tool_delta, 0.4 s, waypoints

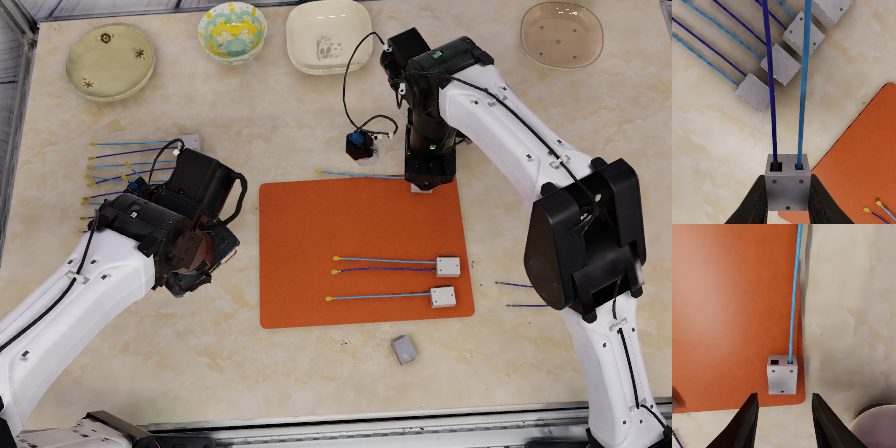R 105 806 404, 2 100 0, 6 0 100, 42. L -206 768 261, -6 97 25, 74 -13 66, 24. Camera 853, -3 93 37, 100 4 0

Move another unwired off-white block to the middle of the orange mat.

R500500500500500500501 L508468487512485440476
